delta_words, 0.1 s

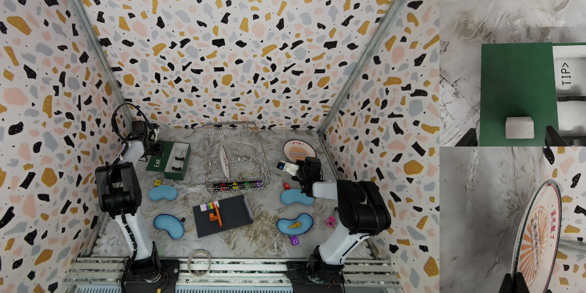R 404 801 559, 10 52 85, 22 -84 49, 4. L -304 754 613, 6 82 57, 99 0 -10, 57. Camera 870, 1 77 64, 100 -2 0

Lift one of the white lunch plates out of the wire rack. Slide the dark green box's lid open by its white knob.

R left 1 down 12 away 7 tipnear 2 close 4 L left 3 down 2 near 16 tipnear 2 ccw 2 tipright 1 open 1
